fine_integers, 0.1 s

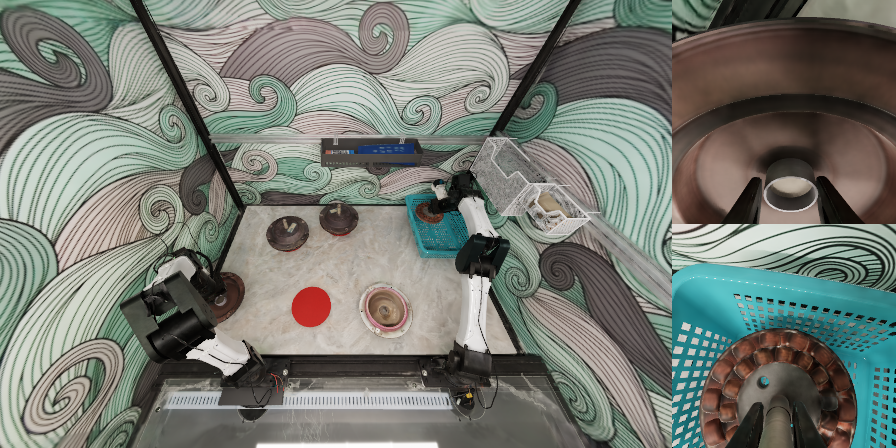R 623 -396 115, 58 10 -81, 17 -98 0, 19. L 219 488 56, 1 1 -100, 65 -76 0, 41. Camera -55 60 795, 65 0 -76, 0 -100 0
62320,-39639,11531,-29215,-2571,-9600,1893,21893,48777,5601,-29406,-10941,-127,4101

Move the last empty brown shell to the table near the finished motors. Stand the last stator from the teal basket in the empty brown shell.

62330,-39725,11029,-29275,-2555,-9488,0,23312,44962,6357,-29647,-10260,-85,0
